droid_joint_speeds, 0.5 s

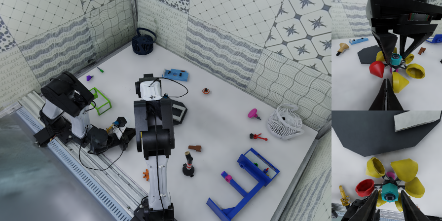R joints 47 114 86 -61 0 41, 254 -26 63, -1 2 -100, 11 -99 -2, 44. L joints -80 124 22 83 -61 -15, 202 15 40, 94 -28 -20, -29 -96 0, 0. Camera -112 -423 856, 46 40 -79, 66 -75 0

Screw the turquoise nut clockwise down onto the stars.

[0.01, 0.01, 0.00, -0.01, 0.00, 0.01, 0.49, 0.00, 0.00, 0.00, 0.00, 0.00, 0.00, 1.00]
